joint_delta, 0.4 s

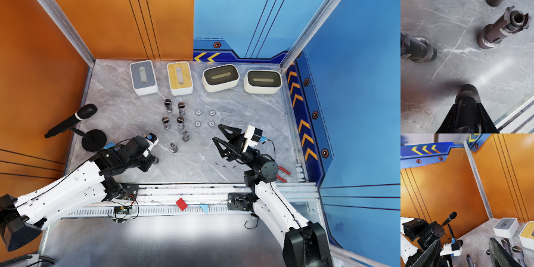R joints 20 57 12 72 -41 39, 217 -110 306, 41 84 35, 90 -31 -31, 59. L joints -42 54 32 -44 2 -17, 151 160 75, 27 -29 -92, -45 -88 15, 24. Camera 15 -35 849, 34 -2 -94, 9 -99 5

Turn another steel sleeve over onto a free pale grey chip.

R546538524501540468501 L632498570556768359487
